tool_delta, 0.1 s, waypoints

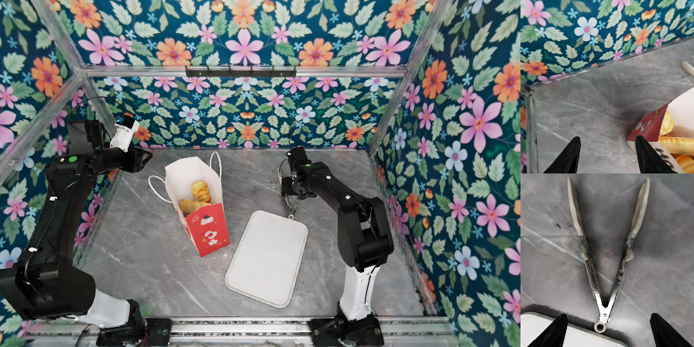R 136 790 555, 0 92 40, 100 1 -1, 77. L -356 573 542, 26 61 75, 94 2 -34, 51. Camera 890, 0 78 63, 100 0 0

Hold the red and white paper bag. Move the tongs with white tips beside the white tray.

R496494500498486503499 L496544511474488526499
